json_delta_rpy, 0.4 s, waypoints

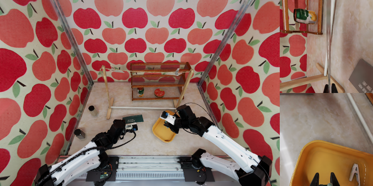R 199 -107 173, 32 57 -76, 91 -40 9, 16. L 230 178 150, 83 -18 -52, -55 -10 -83, 1. Camera -122 69 882, 64 0 -77, 0 -100 1

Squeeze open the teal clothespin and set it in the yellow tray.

{"right": {"position": {"x": -5.7, "y": -5.5, "z": -53.6}, "rotation": {"roll": 1.3, "pitch": 3.8, "yaw": -1.9}, "grip": 0.11}, "left": {"position": {"x": -10.3, "y": 37.4, "z": -41.7}, "rotation": {"roll": 7.3, "pitch": -5.2, "yaw": 14.4}, "grip": 0.00}}
